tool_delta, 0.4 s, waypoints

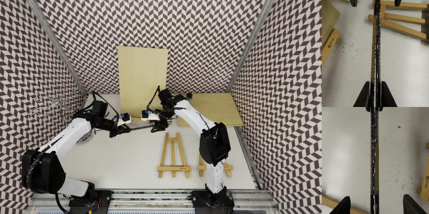R -56 698 432, -62 77 -10, -16 0 99, 61. L -188 697 409, 74 66 13, 17 0 -98, 11. Camera 881, -1 78 63, 100 1 0

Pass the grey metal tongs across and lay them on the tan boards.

R501500500500501500460 L498501500500499499489
